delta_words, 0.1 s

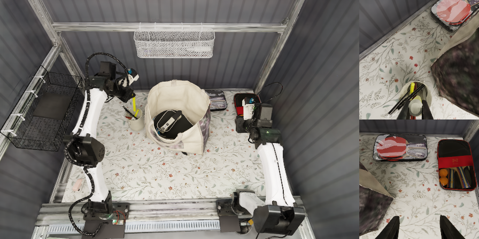R 291 704 488, -3 68 73, 100 -1 6, 49. L -228 699 637, 38 79 49, 77 3 -64, 11. Camera 970, 1 82 57, 100 -1 0

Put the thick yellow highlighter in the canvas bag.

R right 12 down 7 away 8 tipaway 2 cw 4 open 1 L up 2 away 1 tipaway 0 close 11
